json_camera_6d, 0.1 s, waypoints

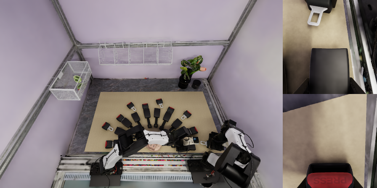R 468 341 845, -6 60 80, -26 77 -59, 51. L 307 350 843, 69 48 54, -7 79 -61, 49. Camera 912, -2 -61 -79
{"right": {"position": [0.468, 0.341, 0.845], "rotation": [0.964, 0.242, -0.113, -0.261, 0.766, -0.588], "gripper": 0.051}, "left": {"position": [0.307, 0.350, 0.843], "rotation": [0.718, -0.389, -0.578, -0.069, 0.786, -0.614], "gripper": 0.049}}

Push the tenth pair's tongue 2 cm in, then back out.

{"right": {"position": [0.466, 0.342, 0.842], "rotation": [0.964, 0.240, -0.112, -0.259, 0.764, -0.591], "gripper": 0.034}, "left": {"position": [0.308, 0.347, 0.842], "rotation": [0.718, -0.386, -0.579, -0.070, 0.788, -0.612], "gripper": 0.034}}
